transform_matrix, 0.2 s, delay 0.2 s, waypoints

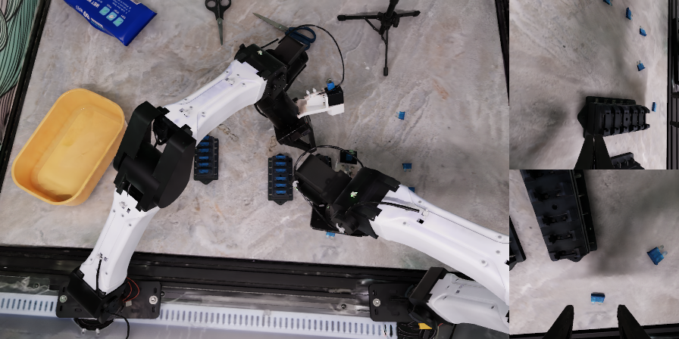R 157 -135 55, 12 -2 -99, -16 -99 0, 39. L 306 -94 45, -39 -57 -72, -84 -10 54, 0. Camera -2 -5 845, 31 3 -95, 1 -100 -3
right matrix: 0.980 -0.161 0.120 0.157 -0.160 -0.987 -0.017 -0.135 0.122 -0.003 -0.993 0.055; gripper: 0.039
left matrix: 0.379 -0.837 -0.394 0.306 -0.816 -0.102 -0.569 -0.094 0.436 0.538 -0.722 0.045; gripper: 0.000

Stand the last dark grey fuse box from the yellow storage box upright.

right matrix: 0.974 -0.224 0.034 0.137 -0.224 -0.975 -0.012 -0.137 0.036 0.004 -0.999 0.036; gripper: 0.038
left matrix: 0.388 -0.842 -0.375 0.314 -0.806 -0.113 -0.580 -0.105 0.446 0.528 -0.723 0.040
